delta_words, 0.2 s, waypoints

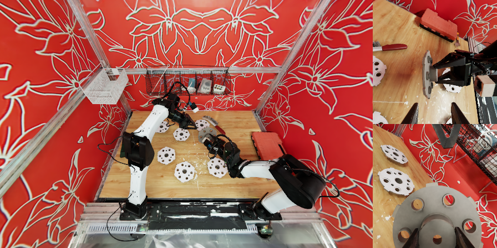R 134 636 420, -49 17 86, 58 -68 46, 42. L 41 553 453, 82 56 -10, 15 -38 -91, 36. Camera 791, -1 76 64, 100 1 0

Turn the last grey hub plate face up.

R right 2 up 32 near 1 tipaway 6 tipleft 3 close 42 L right 1 near 1 tipaway 0 open 1
